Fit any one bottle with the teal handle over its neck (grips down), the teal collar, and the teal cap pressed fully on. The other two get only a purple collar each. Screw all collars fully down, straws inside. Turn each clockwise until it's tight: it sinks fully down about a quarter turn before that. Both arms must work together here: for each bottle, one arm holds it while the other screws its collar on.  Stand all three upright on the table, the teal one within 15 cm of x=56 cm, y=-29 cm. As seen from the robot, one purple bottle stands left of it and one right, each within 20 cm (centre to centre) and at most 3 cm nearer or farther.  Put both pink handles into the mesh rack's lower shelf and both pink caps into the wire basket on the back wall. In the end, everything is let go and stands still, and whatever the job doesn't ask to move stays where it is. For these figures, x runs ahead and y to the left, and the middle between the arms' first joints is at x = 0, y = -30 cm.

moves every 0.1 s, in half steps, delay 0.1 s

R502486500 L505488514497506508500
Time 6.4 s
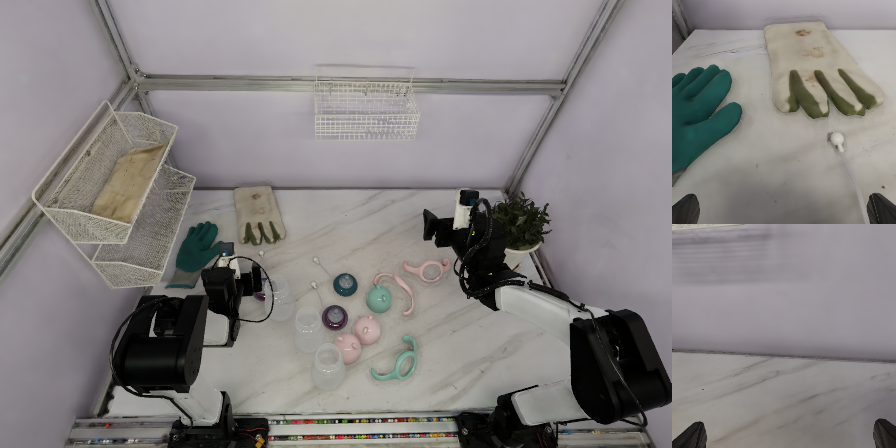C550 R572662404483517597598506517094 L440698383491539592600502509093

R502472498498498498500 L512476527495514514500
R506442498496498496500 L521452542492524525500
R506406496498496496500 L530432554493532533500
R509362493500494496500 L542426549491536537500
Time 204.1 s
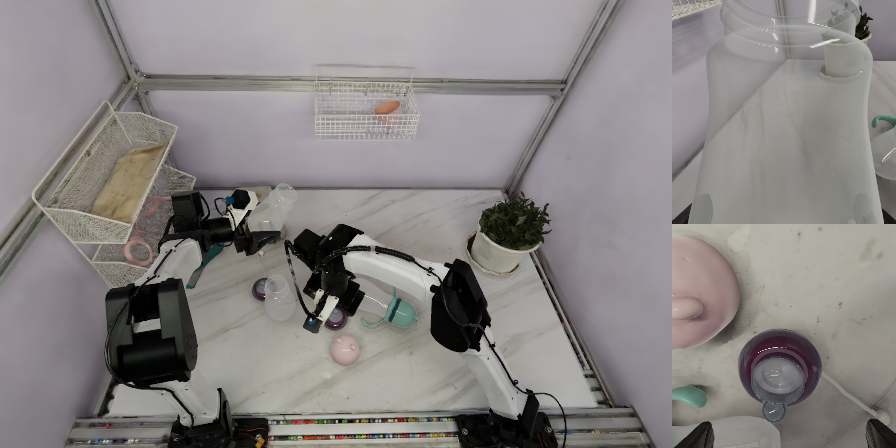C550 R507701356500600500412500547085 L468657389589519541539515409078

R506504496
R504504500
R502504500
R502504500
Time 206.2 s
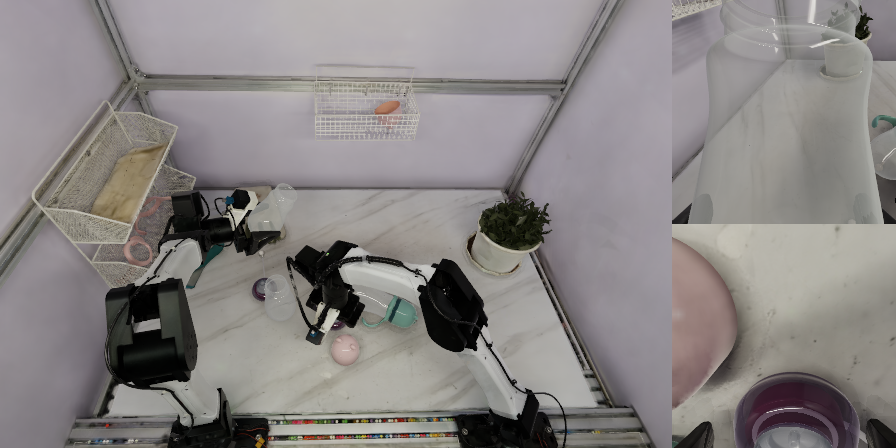C550 R508714354503600498412503547085 L468657389589519541539515409078

R494510504
R494506504
R494502504502500502460
R494502504500500502460
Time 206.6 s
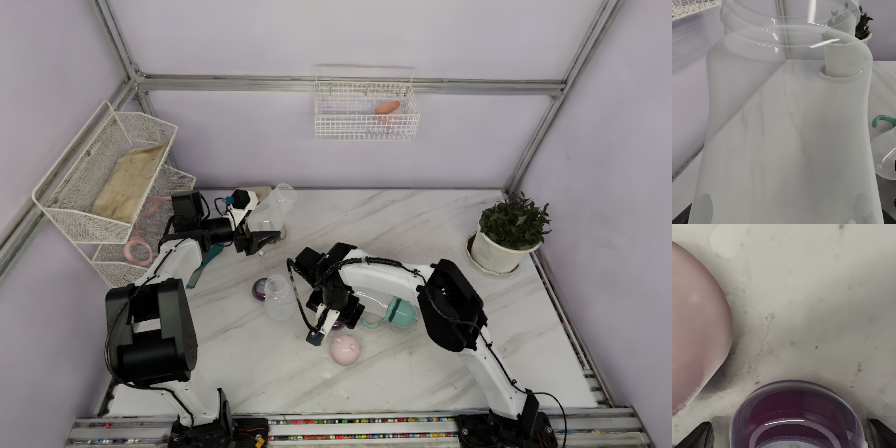C550 R508716354502600498412503547077 L468657389589519541539515409078

R494502504500500502460
R496500504500500502460
R494502502500500502460
R494500502
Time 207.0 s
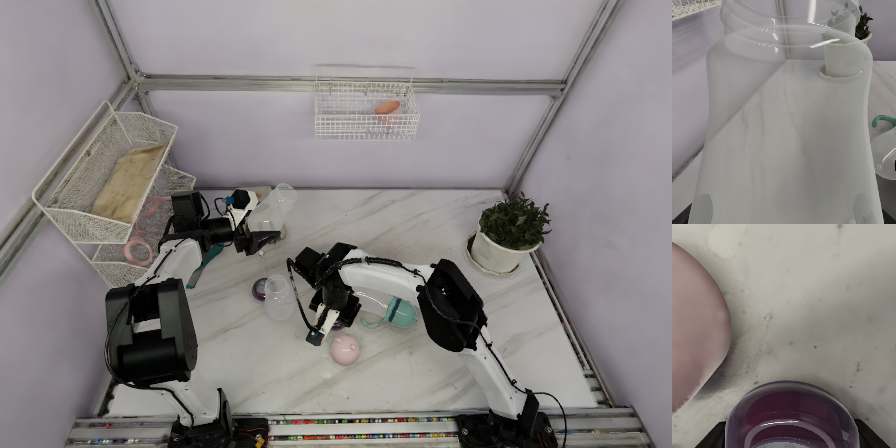C550 R508716354502600498412503547067 L468657389589519541539515409078

R494500502
R494500502
R494500502
R494500502
R494500502
R494500502
R496500500
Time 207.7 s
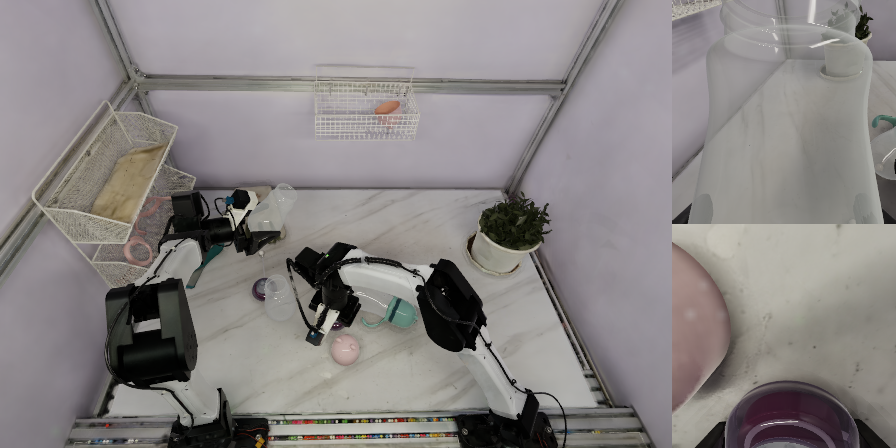C550 R508716355502600498412503547067 L468657389589519541539515409078

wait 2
R506486496 L529504510502510498490
R511472491 L556508520502518498490
R517456487 L580514526504524496490
R523442484 L598516520502528496490
R526426480 L597516514504526496490
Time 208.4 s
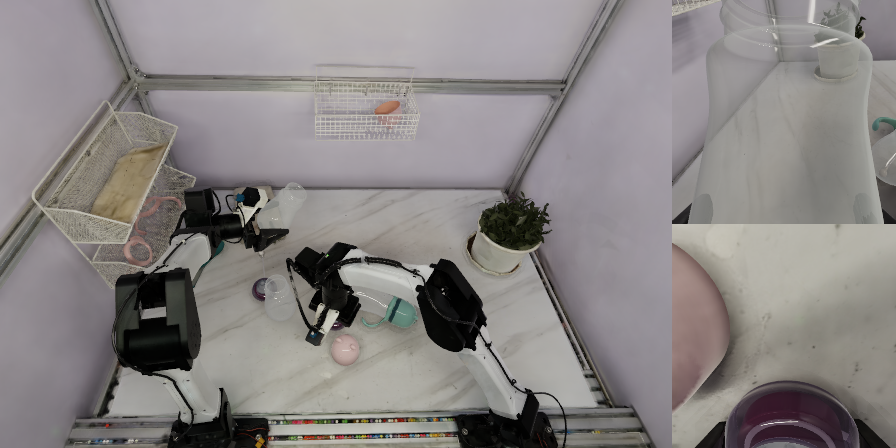C550 R508716354502600498412503547067 L475660393592518535533516407078

R525426482 L567504511504518496490
R530418478 L565506509504518496490
R536418475 L571508508504518496490
R544414470 L587514509504522494490
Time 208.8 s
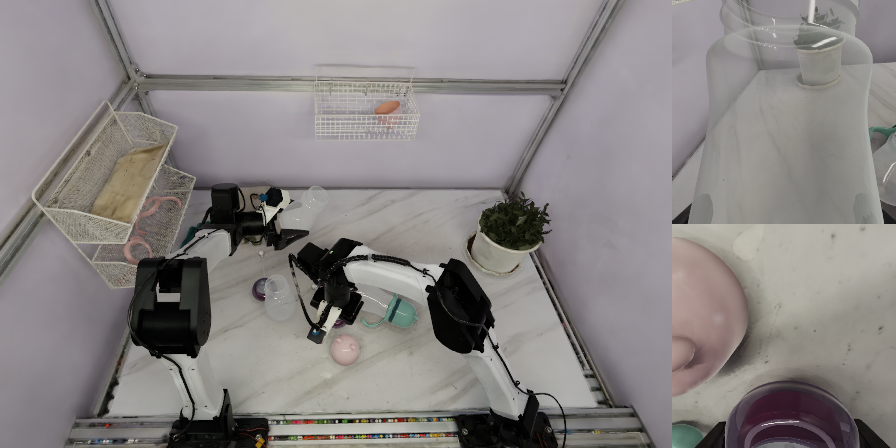C550 R509709354500600499412501547067 L486662395595516526523517404078

R540424473 L574514502502518496490
R542422471 L575512504502518494490
R546418468 L575508508504518494490
R549410466 L585510513506520494490
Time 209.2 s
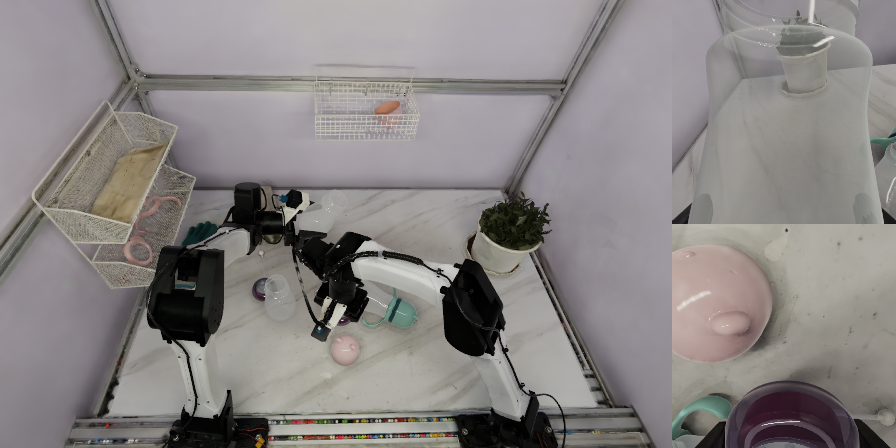C550 R512702352500600499412501547067 L498665396597515517514518403078

R542420471 L571510504502518494490
R538418477500502500490 L572510502502520494490
R537418481502502502490 L575508506503520492490
R535410485 L587510511505522492490
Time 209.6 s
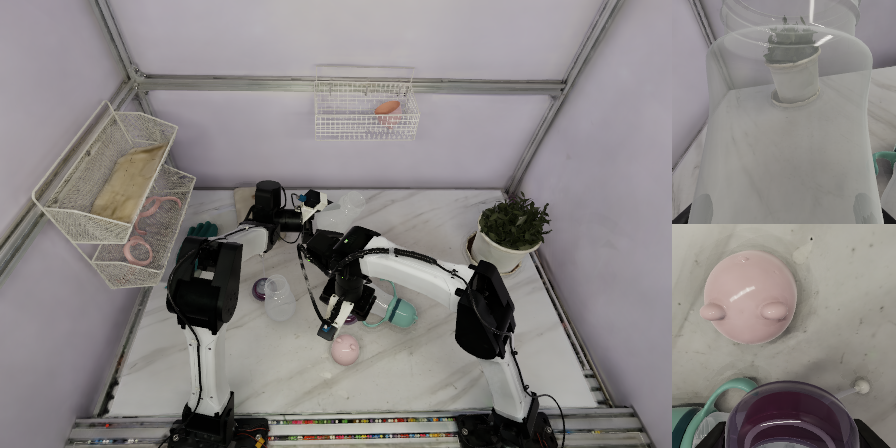C550 R515695349501600498412502547067 L509667399599512509506520402078

R531416487504502506490 L570512502502520494490
R528416496505504508490 L576512494502520494490
R530420500505504510490 L578512492503520492490
R528422504505506510490 L580514496505520492490
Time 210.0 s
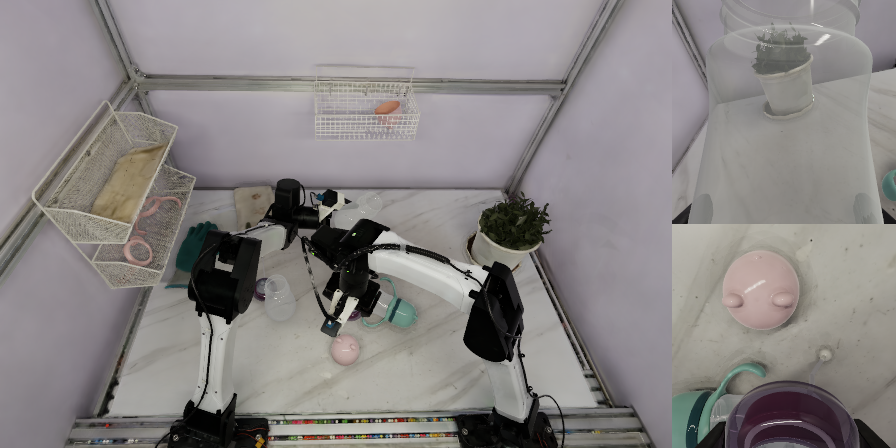C550 R517688349499600500412499547067 L520669401600509501499522403078

R531412506507506513490 L582520491503520492490
R531402508509506517490 L585522483504518494490
R535386511514506521490 L578516478504514494490
R539376513516506525490 L572512474504508494490
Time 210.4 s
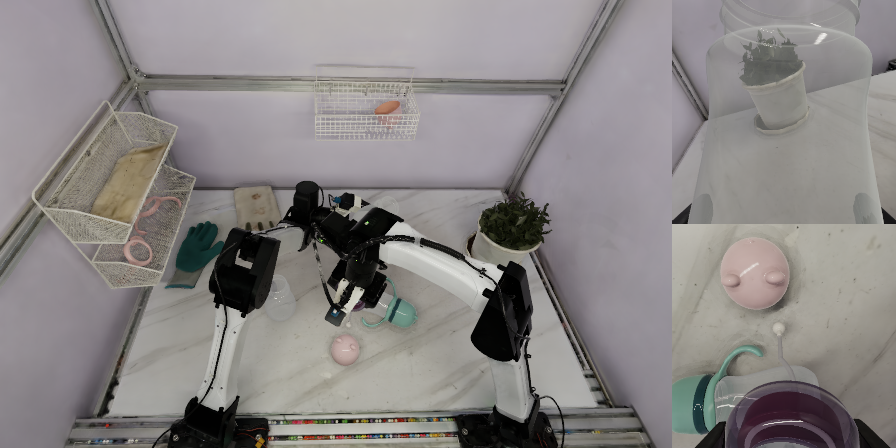C550 R518681352493600502414493551067 L532673401600506492491526404078

R535398505512504519490 L549510482502504496490
R538400503512504519490 L543508485504498496490
R540400503512506519490 L543510485504496496490
R543402505514506519490 L543512485502494496490
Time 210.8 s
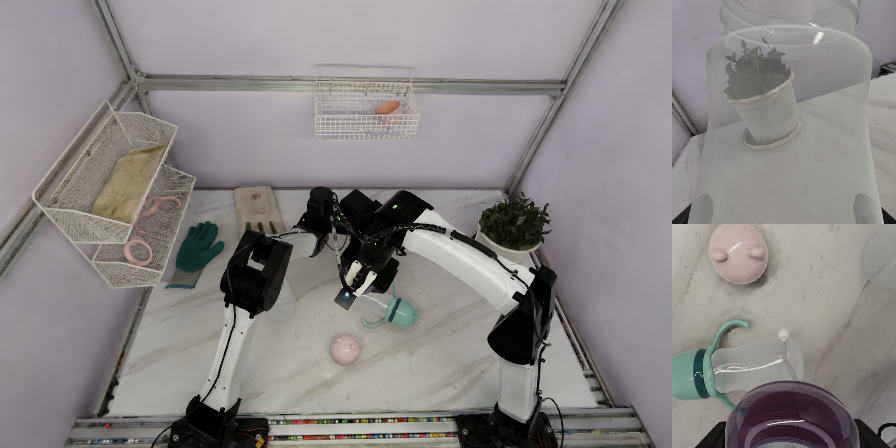C550 R521670356483598509417481553067 L540673398599503489488529405078

R551390508518506523490 L539520483500494498490
R555386508520504522490 L536526479496494500490
R557384507520504524490 L532530479496494500490
R544408500516502519490 L523526484494494500490
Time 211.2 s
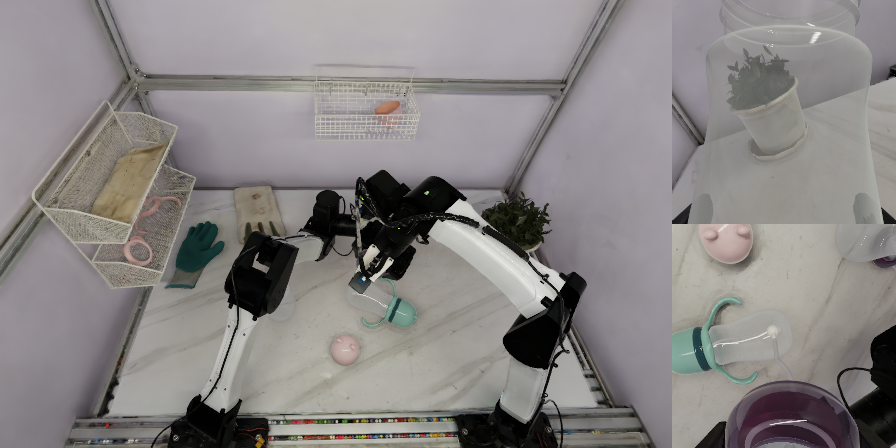C550 R527658360475596516422471555067 L545672396600502491491533406078

R544414504518502519490 L515522489494496500490
R547416508520504520490 L509520491494498500490
R554404520524506524490 L507518493494498500490
R543414513522504520490 L507520491494498500490
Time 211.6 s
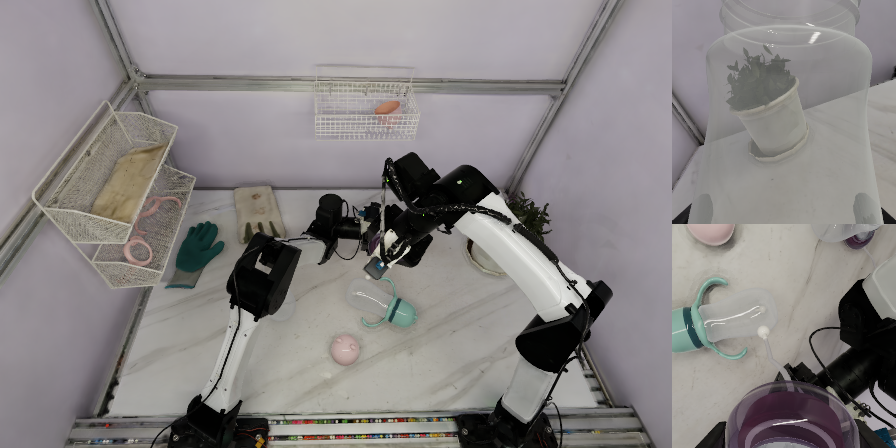C550 R532650364468592522426461555067 L546673395600501493493534406078

R535406511524504524490 L507522491492498503490
R533402511526504526490 L507520491494500502490
R537396513528506530490 L507514493
R548384518533508533490 L504510498
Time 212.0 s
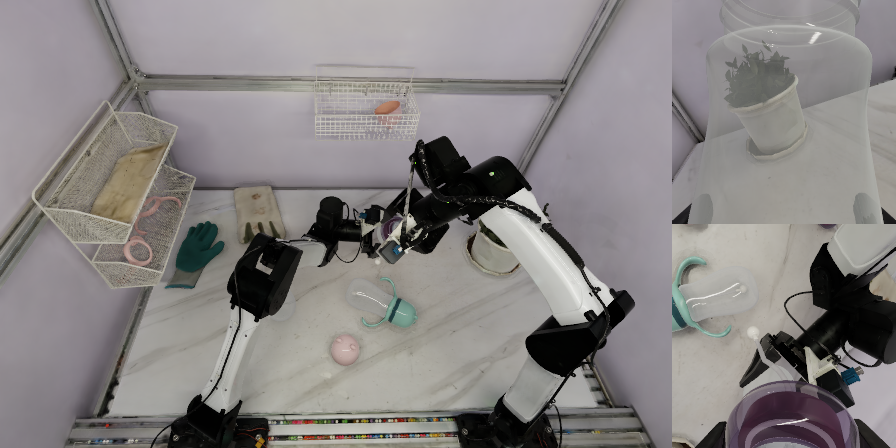C550 R538641369462587531432451555067 L547674395600501493493532405078

R548378518535508535490 L500506500
R543382517533506533490 L498504500
R542398521533504531490
R538416521528502528490
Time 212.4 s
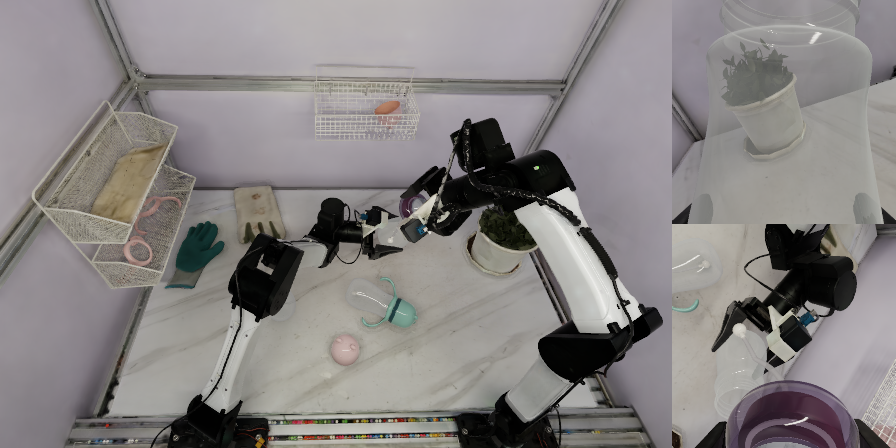C550 R545629375453577543444436553067 L547675394600502493493531405078

R535430517526500524490
R527442512522498520490
R518452503519498517490
R514456499517498515490
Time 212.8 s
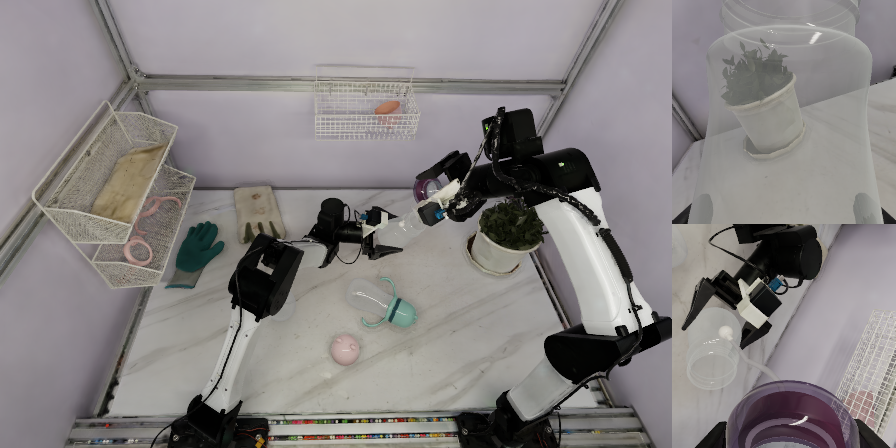C550 R551624381447569550452428549067 L547675394600502493493531405078

R514460497517498513490
R516460497517498511490
R516462497517498509490
R514462495517498509490
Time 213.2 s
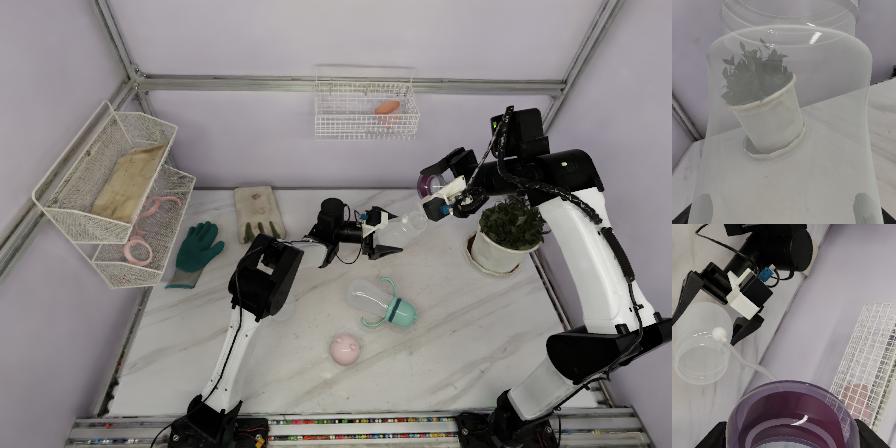C550 R553623384445566551455425548067 L547675394600502493493531405078

R514464495517498509490
R513464493515498507490
R509462489515498507490
R507462485514498505490
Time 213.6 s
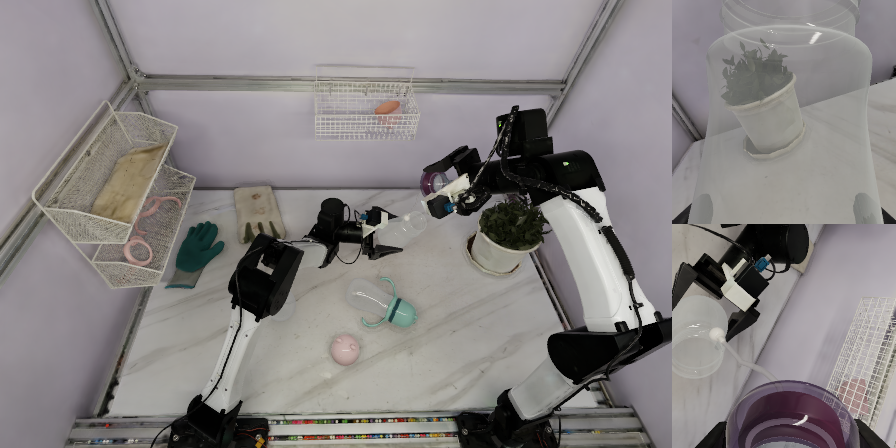C550 R554623386443564552456423547067 L547675394600502493493531405078

R505464484512500505490
R505464482512500505490
R505466482512500505490
R505466482510500505490
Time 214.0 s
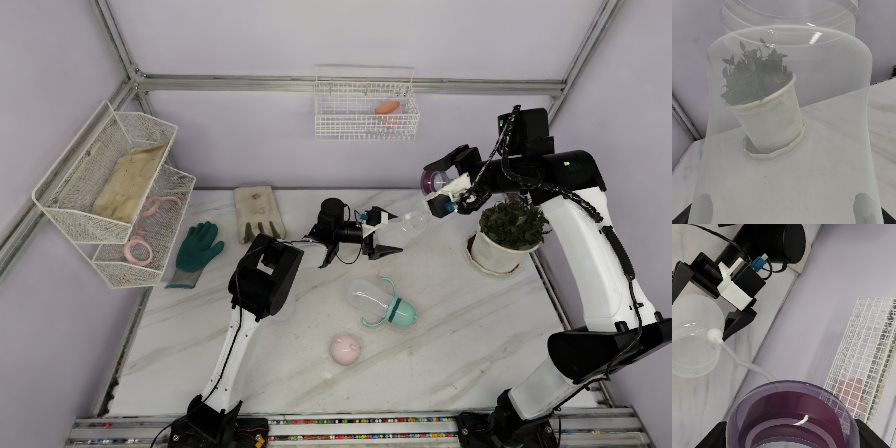C550 R554623386443563552456422545067 L547675394600502493493531405078

R505468484510500503490
R503476490506500504490
R502490498
hold
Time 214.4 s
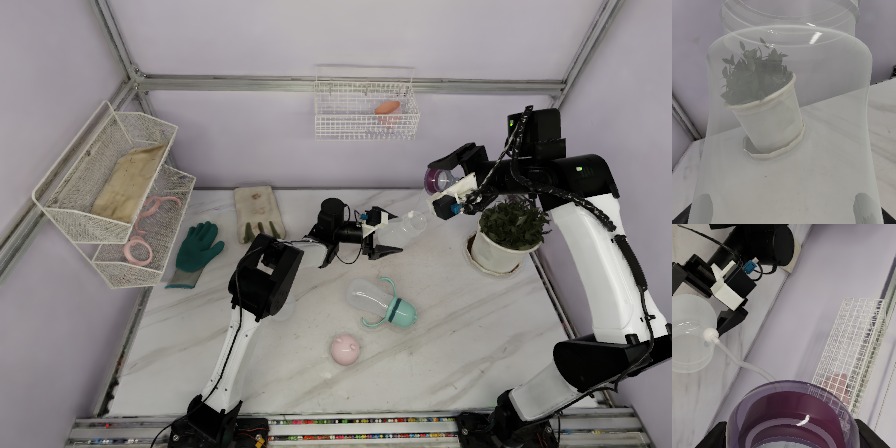C550 R555619383441559555457420542067 L547675394600502493493531405078

hold
hold
hold
R511504509
R521508514
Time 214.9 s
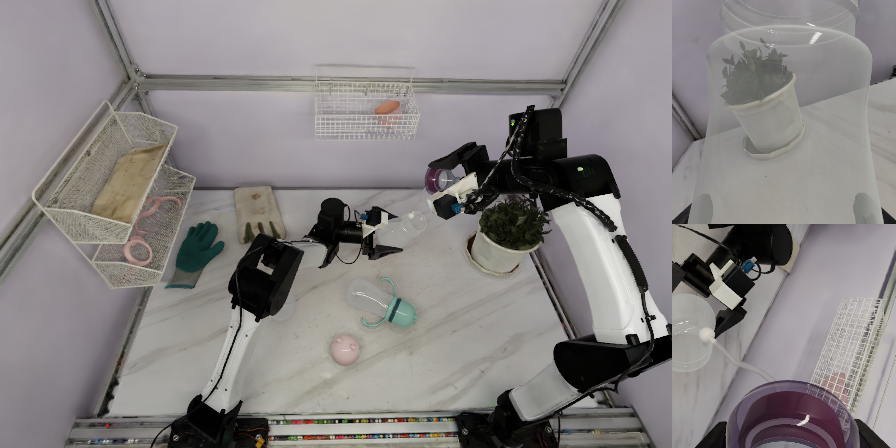C550 R555618384441559555458419541067 L547675394600502493493531405078

R532516520
R532526522
R519546517
R507562511498496496490
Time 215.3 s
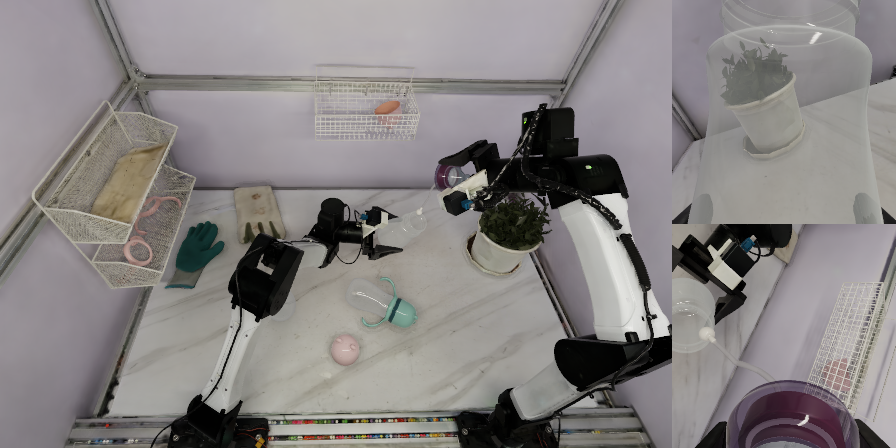C550 R561619386442558557460419542067 L547675394600502493493531405078

R496566502500496496490
R496552498504496498490
R490542495499498492490
R486540495491500485490
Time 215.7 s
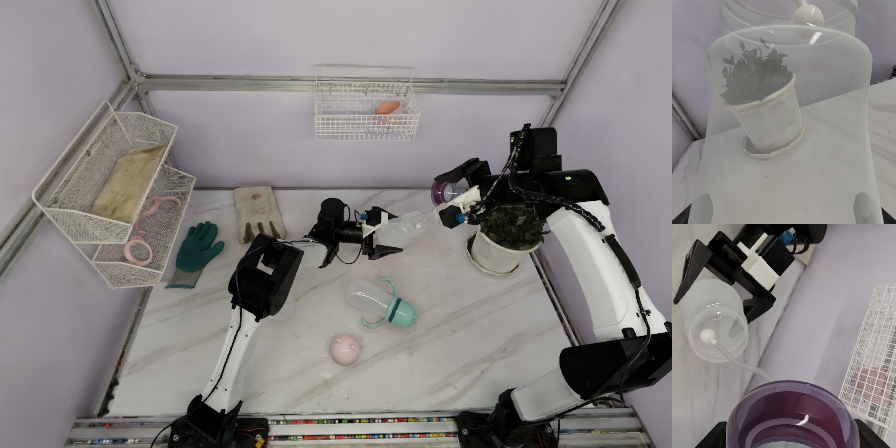C550 R562632387443562553459422546067 L547675394600502493493531405078

R482550495478502476490
R479566492465504467490
R483576491457508461490
R491584483451510460490
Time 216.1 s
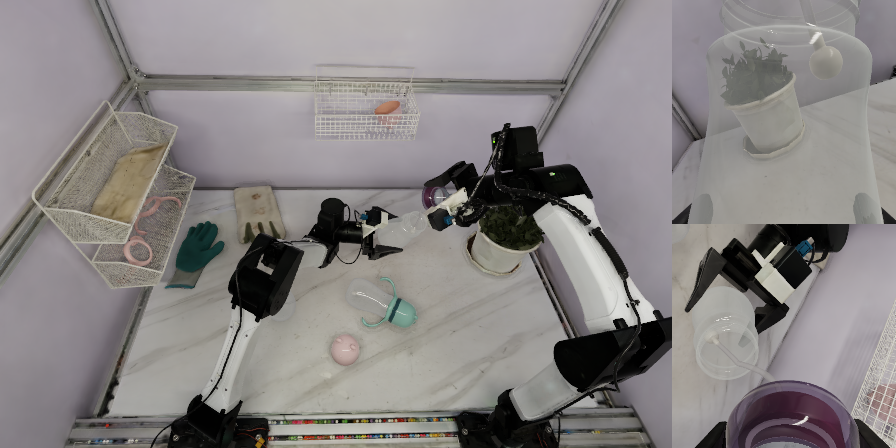C550 R557636387447570548452429551067 L547675394600502493493531405078

R496584480457510463490
R500582480463508467490
R501576484474506476490
R500562494482502481490
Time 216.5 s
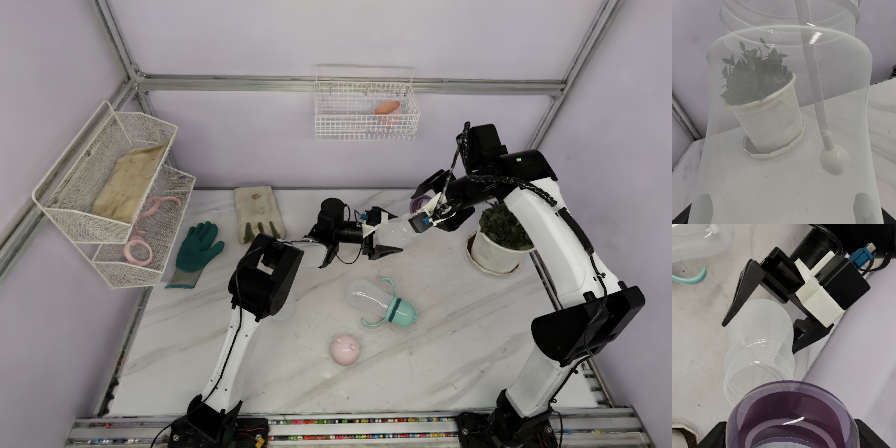C550 R554646387459584536444446562067 L547675394600502493493531405078

R500546496489502487490
R498546500491502489490
R496550500491500491490
R496544500491500493490
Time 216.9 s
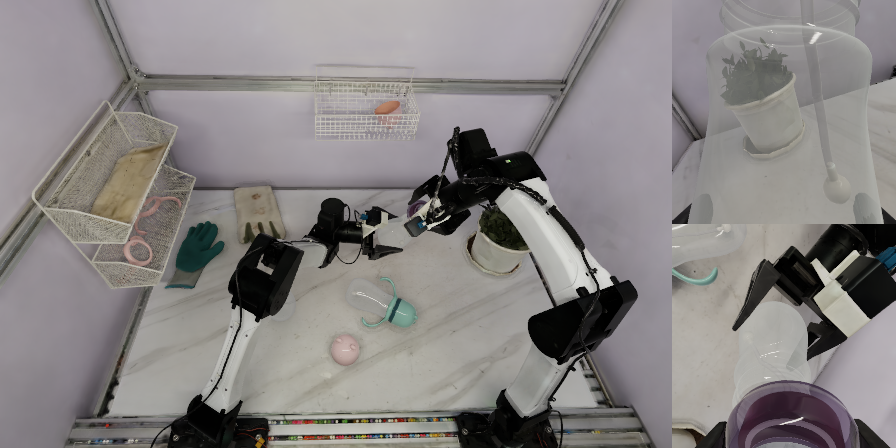C550 R554650387462586534442449564067 L547675394600502493493531405078

R498540500491500493490
R496538498491500493490
R496542498489500491490 L500496500
R496546496487500491490 L500494500
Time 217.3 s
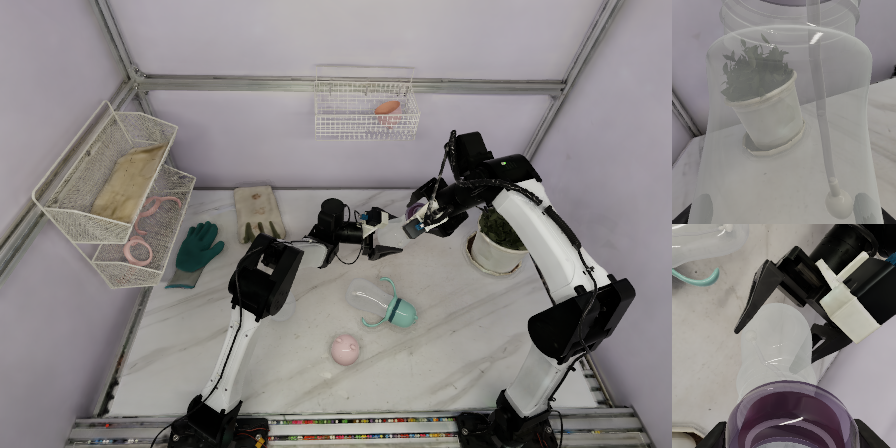C550 R554652387463587534442450565067 L547676395600502494494529405078

R494548498487500491490 L500494498
R494550496485498491490 L502494498
R494548496487498491490 L502494498
R494544496487498493490 L504494496
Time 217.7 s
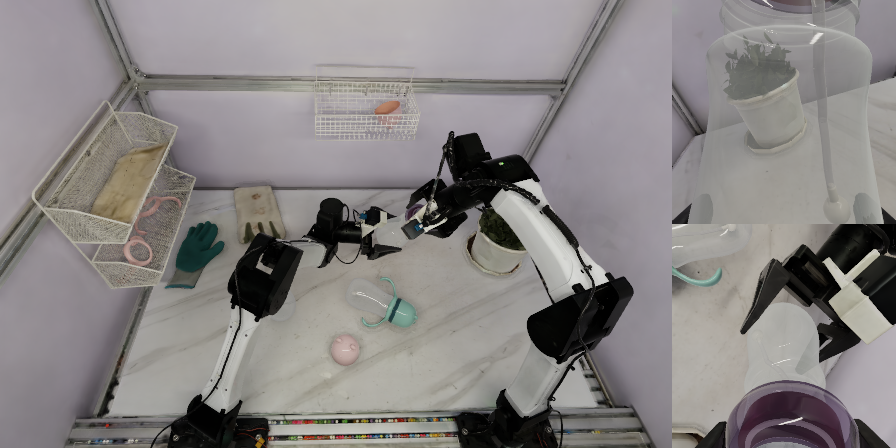C550 R554653387464587532442452566067 L546676395600502495494529405078

R494538496489498493490 L506494496
R494532494492498495490 L504496498
R496528494492498495490 L504498498
R496528494492498495490 L504498498
